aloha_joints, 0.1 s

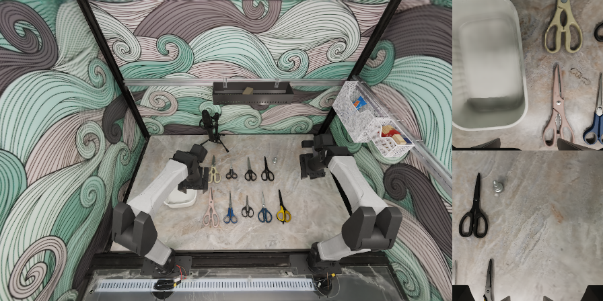R joints -2 88 80 -59 -1 -2, 317 -312 156, 40 0 -92, 1 -100 0, 41. L joints -23 89 80 -68 -8 -22, 259 198 141, 25 4 -97, 0 -100 -4, 73. Camera -124 62 878, 65 -1 -76, -1 -100 0
[-0.408, 1.560, 1.389, -1.190, -0.136, -0.392, 0.99, -0.029, 1.530, 1.397, -1.029, -0.015, -0.035, 0.55]

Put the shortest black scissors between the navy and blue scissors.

[-0.397, 1.537, 1.400, -1.206, -0.111, -0.378, 1.00, -0.029, 1.530, 1.397, -1.029, -0.015, -0.035, 0.54]
